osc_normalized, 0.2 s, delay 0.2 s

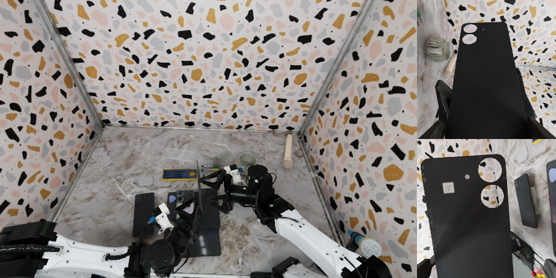R 232 -48 217, 24 93 -26, -16 -23 -96, 104. L 168 -19 228, 89 -45 -1, 8 12 99, 78. Camera -99 -40 831, 68 -1 -74, 1 -100 3

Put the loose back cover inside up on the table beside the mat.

[0.001, 0.010, -0.002, 0.000, -0.003, 0.002, -1.00, 0.001, 0.003, -0.002, -0.007, -0.004, 0.009, -0.28]
